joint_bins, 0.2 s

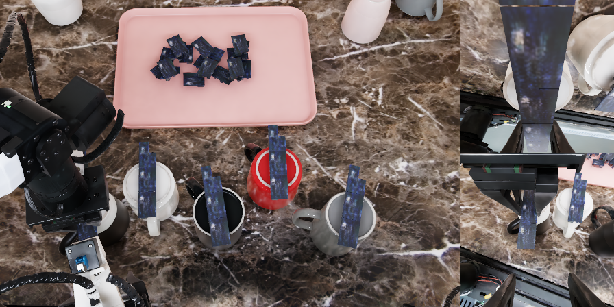R joints 96 116 100 -61 42 73, 68 138 162, 64 24 -73, 31 -95 -4, 56. L joints -30 81 63 -79 6 -44, 165 189 127, -15 -3 -99, 25 -97 0, 26. Camera 5 -9 787, 38 -1 -93, 1 -100 2

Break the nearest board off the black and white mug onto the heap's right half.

127 146 142 134 129 124 154 127 127 124 130 127 127 0
